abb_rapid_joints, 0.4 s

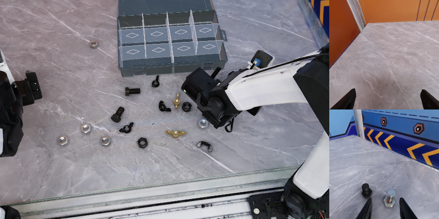R joints 36 98 41 -28 74 82, 296 -293 81, 57 -77 -28, -80 -60 4, 40. L joints -3 91 22 46 -17 0, 385 332 78, 89 25 -37, 22 -97 -13, 95. Camera -101 6 706, 48 -7 -87, -14 -99 0
T_ROB_R: MoveAbsJ [35.6,98.0,41.3,-27.8,73.8,82.1], vmax, fine, tool0;
T_ROB_R: g_MoveTo 39.8;
T_ROB_L: MoveAbsJ [-3.1,90.9,22.3,46.1,-17.4,0.5], vmax, fine, tool0;
T_ROB_L: g_MoveTo 95.0;

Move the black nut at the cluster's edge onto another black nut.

T_ROB_R: MoveAbsJ [39.8,89.4,46.4,-40.3,52.4,74.5], vmax, fine, tool0;
